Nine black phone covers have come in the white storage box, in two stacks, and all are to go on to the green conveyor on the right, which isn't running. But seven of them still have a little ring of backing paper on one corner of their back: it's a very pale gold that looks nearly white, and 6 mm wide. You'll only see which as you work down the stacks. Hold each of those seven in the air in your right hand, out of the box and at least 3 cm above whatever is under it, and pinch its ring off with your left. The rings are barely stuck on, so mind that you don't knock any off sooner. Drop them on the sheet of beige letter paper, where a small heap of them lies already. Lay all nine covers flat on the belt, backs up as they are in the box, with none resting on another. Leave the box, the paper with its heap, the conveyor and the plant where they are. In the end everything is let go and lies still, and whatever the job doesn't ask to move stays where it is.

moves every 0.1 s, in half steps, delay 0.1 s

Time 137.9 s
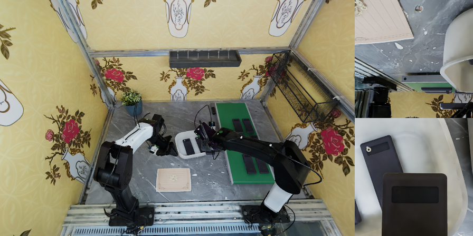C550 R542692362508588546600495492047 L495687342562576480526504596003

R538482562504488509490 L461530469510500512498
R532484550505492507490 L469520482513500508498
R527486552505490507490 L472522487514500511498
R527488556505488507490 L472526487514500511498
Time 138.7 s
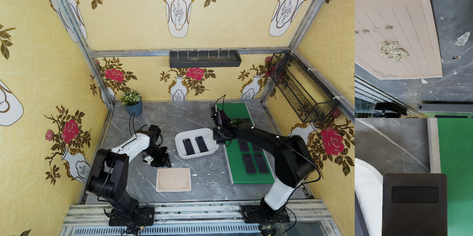C550 R559693377507589545600496493047 L487698332551584481526506596003

R528488580507488507490 L471534479514500513498
R525486565507490507490 L476526486512500510498
R525488565507490507490 L478528486512500510498
R524486567507488507490 L476530486514500513498
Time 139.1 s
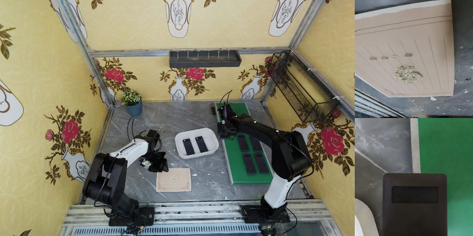C550 R566694386506589545600496494047 L483703328546587483526505596003

R530488581509488508490 L472536477514500515498
R522488567509490508490 L479526484512500510498
R525496565507490505490 L488514498511498506498
R525504565507490505490 L496502509512498502498
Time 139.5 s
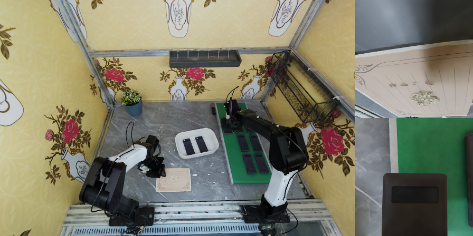C550 R574695395505589545600497495047 L479708324541590484526505596003

R527508574507490505490 L498498510510498502498
R522506561507490505490 L499498504508498501498
R510512545509492506490 L500498502506498501498
R493516529509492506490
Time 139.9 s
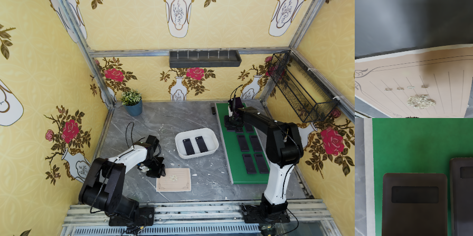C550 R580699402505590544600496496047 L479708325540591487526502597003

R488522524509492508490
R487530518507492507490
R488532512505494505490
R488524512505494505490
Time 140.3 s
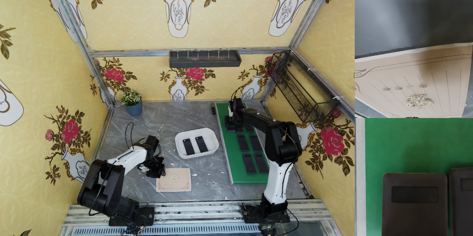C550 R580702404504589545600497497047 L479708325540591489525501597003

R489518514507494505490
R491516515507496505490
R490516512505496505490
R490518512505496505490
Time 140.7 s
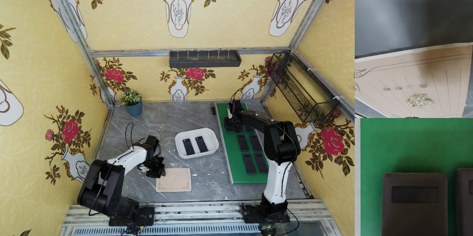C550 R579706404503589546600497498047 L479708325540591489525501597003

R490514510505496505490
R490508508505496505490
R490504508505496505490
R490500508505496505490
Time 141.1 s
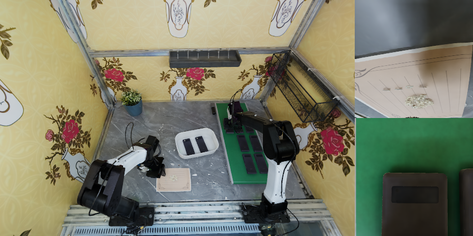C550 R579707405503589546600497498047 L479708325540591489525501597003

R491502506503496505490
R491502504503496505490
R493500505
R496502501
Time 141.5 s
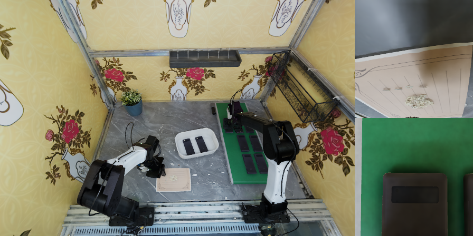C550 R578708405501588548600499499047 L479708325540591489525501597003

hold
hold
hold
hold
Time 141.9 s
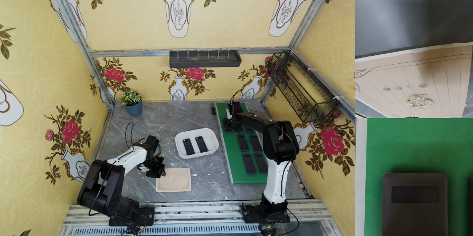C550 R578708406500588548600500500047 L479708325540591489525501597003

R502500500498500500515 L500500500500502500518
R500500500498500500515 L500500500500502500518
R500500500498500500514 L500500500500500500513
hold
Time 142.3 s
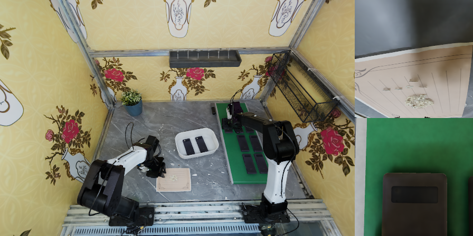C550 R578708406500588548600500500061 L479708325540591489525501597019

hold
hold
hold
hold
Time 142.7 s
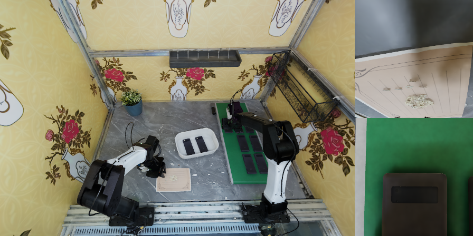C550 R578708406500588548600500500061 L479708325540591489525501597019

R500478500
R500458500
R491432492
R484410487504498501500
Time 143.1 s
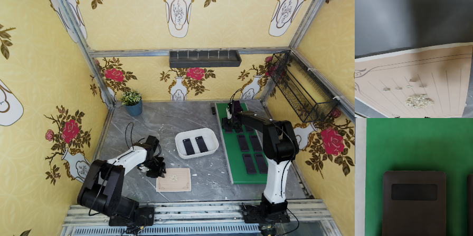C550 R578707405501589546600499500061 L479708325540591489525501597019

R483402483506496501500
R463410467508494501500
R443426455510492502500
R431448441510492502500
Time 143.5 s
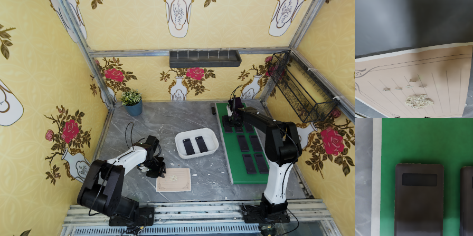C550 R574697402499589545600499503061 L479708325540591489525501597019

R432470429506492501500
R439478430506496501500
R444474439510498502500
R443470443512498502500
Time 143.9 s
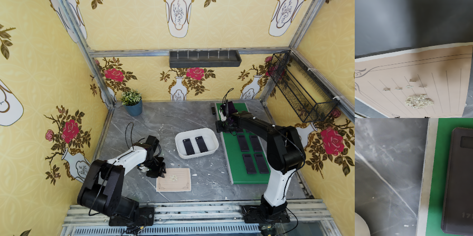C550 R562698389496591542599499512061 L479708325540591489525501597019

R441468447514498502500
R440468449513498504500
R441470447513500504500
R441472445513500504500
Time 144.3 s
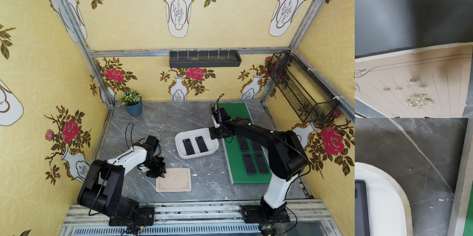C550 R553698380494591542598499517061 L479708325540591489525501597019

R446472450513500504500
R463472467513502504500
R472472475513504504500
R477472480511506504500
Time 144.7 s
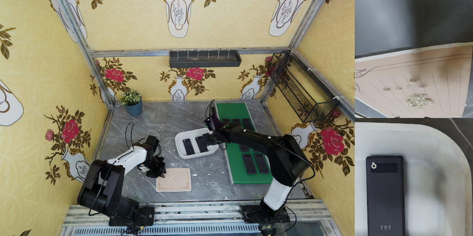C550 R543698371492590542598498522061 L479708325540591489525501597019

R478472478511504504500
R479472480511504506500
R487472483511506506500
R490474486509506504500
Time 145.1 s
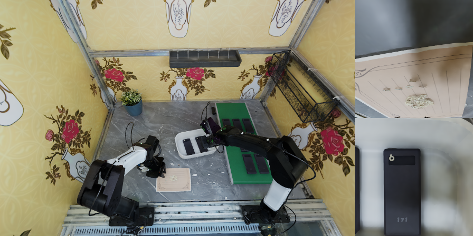C550 R539698368491590543597499524061 L479708325540591489525501597019

R490476488509506504500
R492476488509504504500
R494476489509504504500
R494476489509504504500
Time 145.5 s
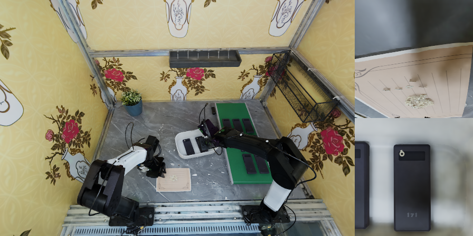C550 R536697366490590543597499524061 L479708325540591489525501597019

R497476491509504504500
R501474494509506504500
R504474499509506504500
R506474499509506504500
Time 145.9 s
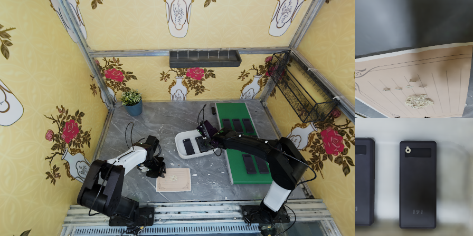C550 R535698365490590543597499525061 L479708325540591489525501597019

R506474499509506504500
R506474499509506504500
R504478501508504503500
R500486502506502503500
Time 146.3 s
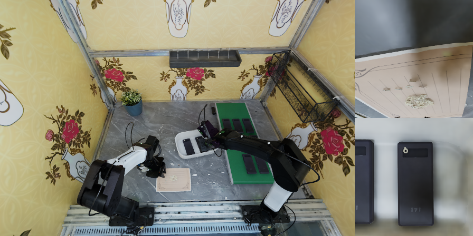C550 R536695364490588546597499523061 L479708325540591489525501597019

hold
hold
hold
hold
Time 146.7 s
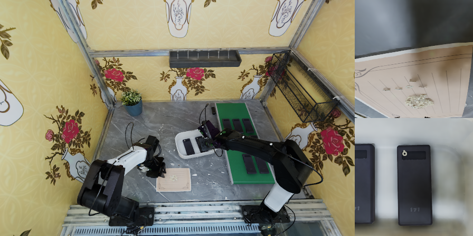C550 R536694364490588546598499522061 L479708325540591489525501597019

hold
hold
hold
R497524518500498500509
R496548536500496500509
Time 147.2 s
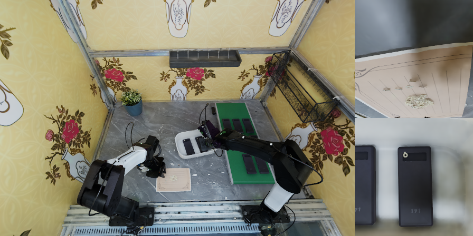C550 R536694365489588547598500522065 L479708325540591489525501597019

R493570550498496498505
R496574542496494497500
R496570536496494497500
R491554529500494502500
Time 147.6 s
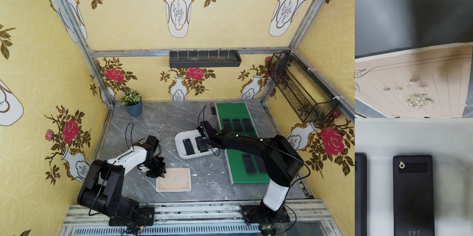C550 R535703370490588547597499522069 L479708325540591489525501597019

R489552526498494502500
R493554519496494499500
R497550516496496499500
R498542514
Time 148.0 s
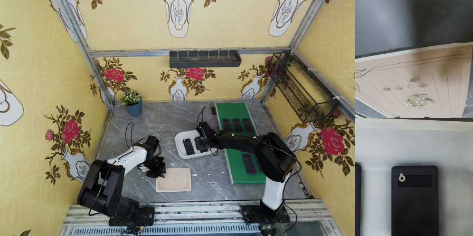C550 R534707373489587548597499523069 L479708325540591489525501597019

R498538512
R500540510494496499500
R501544508494496497500
R503544509494496497500
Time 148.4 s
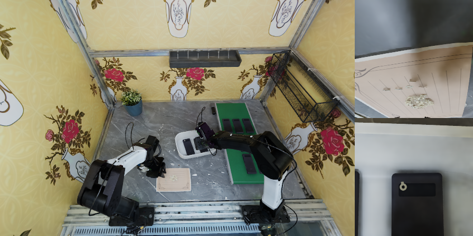C550 R533710375489587549597500523069 L479708325540591489525501597019

R503536507494496499500
R503528505494496499500
R504526503494496499500
R502526500494496499500
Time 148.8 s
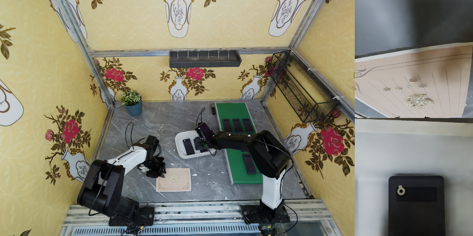C550 R533712376488586549597500524069 L479708325540591489525501597019

R502526500494496497500
R504526499494496497500
R504522499494498497500
R502512500
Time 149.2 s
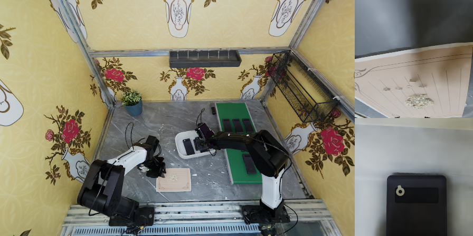C550 R533715376489588547597499525069 L479708325540591489525501597019

hold
hold
hold
R500500500500500500460
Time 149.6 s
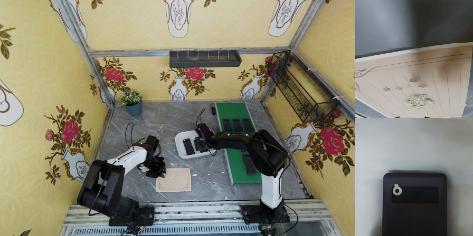C550 R533715376488588547597499525069 L479708325540591489525501597019

R500500502500500500460
R500500500500500500460
R500500500500500500460
R500498500500500500460
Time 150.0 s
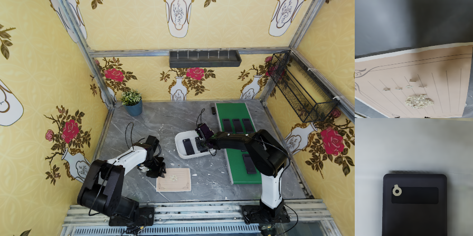C550 R533715376488588547597500525047 L479708325540591489525501597019

R500500500500500500460
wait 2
R500486500
R500474500
R500446498
R501416496
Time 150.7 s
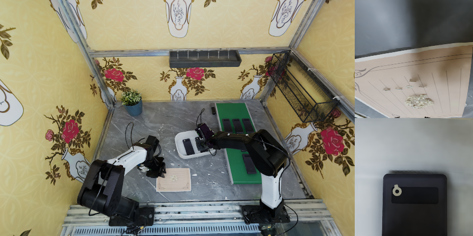C550 R534715375489588545597499525047 L479708325540591489525501597019

R501394494
R500376490
R499374486
R502382480
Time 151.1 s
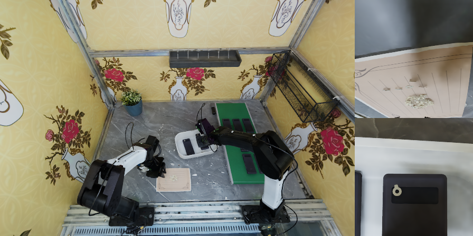C550 R533703376489588546597499525047 L479708325540591489525501597019

R496410455500508500490 L515480517498500489500
R486432430500514500490 L529460534495500481500
R479450415500518500490 L542444548494500475500
R477462411500522500490 L549436556493502472500
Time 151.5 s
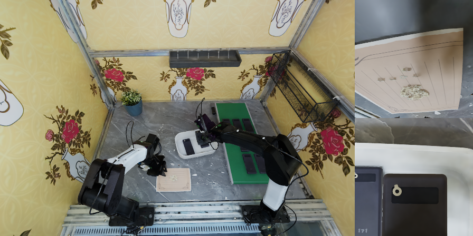C550 R529692368489588545597499524047 L483703329545589489526499597019

R485468416502528500490 L548438549489500470500
R489472417504532501490 L547438545485500469500
R489474417506532501490 L545438543485500469500
R491474417506534501490 L547436545485500469500
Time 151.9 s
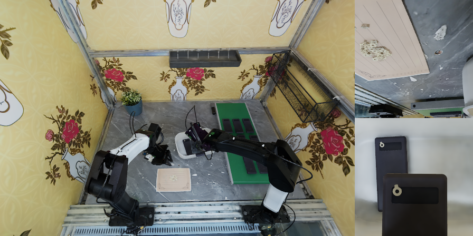C550 R523691355493589545599499517047 L490694338556581486526499596019

R492474419508534501490 L547434545486500467500
R492472419508534501490 L556440539485500469500
R488470423508534501490 L563446532485498469500
R488470431508534501490 L564452526485498473500
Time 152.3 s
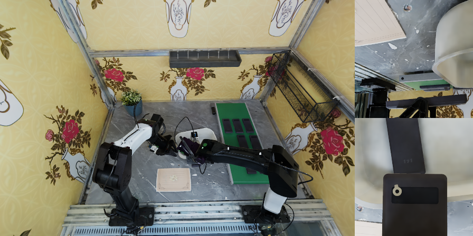C550 R518690340498589545600498507047 L497684346567573483527498596019

R498476455508528501490 L552466515485498479500
R514490478507524497490 L550480505488498486500
R523494496507518495490 L547492498490498490500
R520492502507512495490 L549496497493498493500
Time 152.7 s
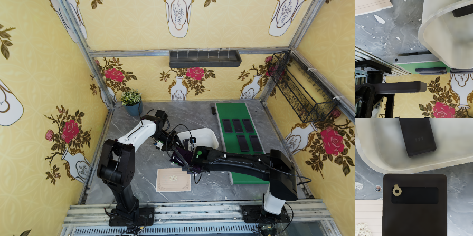C550 R515688334499589546600501499047 L504681347571568480527499596019

R515490505507508495490 L544498502495496493500
R515490505507508495490 L535500506497496495500
R515490507507506495490 L529502507497496495500
R511490506505504497490 L526504505497496495500
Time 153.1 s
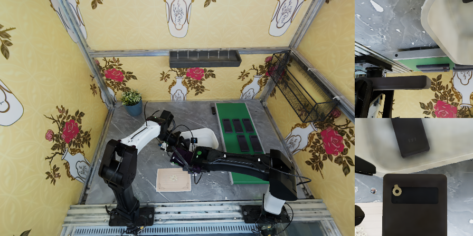C550 R516688334502588547600500496047 L510680345572567479527500596019

R506492503 L526504505497496495500
R502494500 L526504503
R500496500 L524504502
L518506503
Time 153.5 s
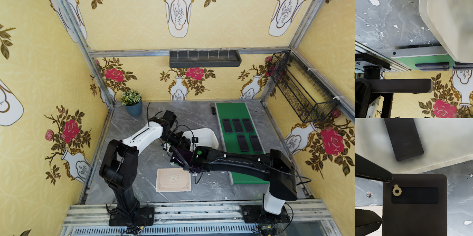C550 R517687335504587548600499494047 L513680345572566480527500596019

L509506506
L505506505
L505506505
L505506505
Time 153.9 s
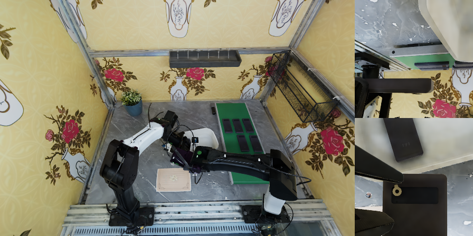C550 R517687335504587548600499494047 L514680345573566480526501596019

L505504505
L504504503
L504506503
L502506500
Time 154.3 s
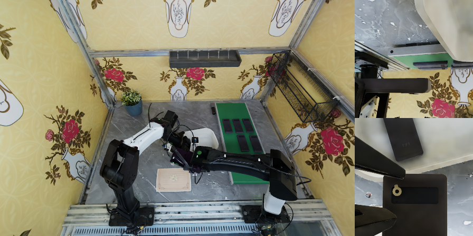C550 R517687335504587548600499494047 L515680346573565480526500597019

hold
hold
hold
hold
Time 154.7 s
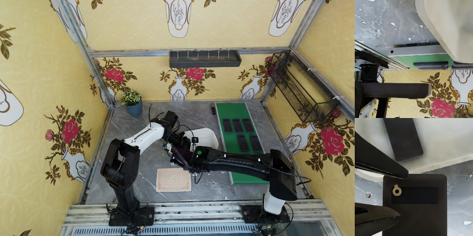C550 R517687335504587548600499494047 L515681346573565480526501597019

L502506500
L504510499
L506516499
L506514499
L506514499
